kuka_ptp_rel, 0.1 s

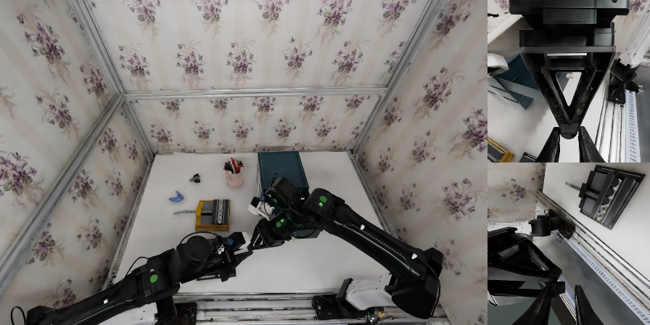R joints 48 82 84 -66 -37 36, 124 0 274, -21 68 -70, 30 -64 -71, 24. L joints -66 44 45 -22 2 4, 115 25 271, 35 -85 -39, -93 -36 -6, 17. Camera -114 34 904, 66 -2 -75, -5 -100 -2

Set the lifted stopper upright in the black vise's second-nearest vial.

R: PTP_REL {A1 -1.94, A2 1.14, A3 2.61, A4 -4.26, A5 -0.99, A6 -6.40}
R: GRIP(25.4)
L: PTP_REL {A1 -0.48, A2 -1.04, A3 -1.09, A4 -1.73, A5 -2.43, A6 -1.88}
L: GRIP(12.4)
